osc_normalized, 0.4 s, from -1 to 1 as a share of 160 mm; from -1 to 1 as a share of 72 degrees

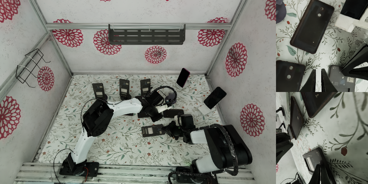R 249 -154 19, 39 67 -63, -31 -55 -78, 1. L 314 -128 53, 16 -49 -86, -92 -38 5, 10. Camera -148 -35 867, 63 5 -78, 6 -100 -2

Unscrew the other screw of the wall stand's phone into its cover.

[0.000, 0.000, 0.000, 0.000, 0.000, 0.000, 0.97, -0.315, 0.423, -0.054, 0.274, 0.065, -0.108, 0.79]
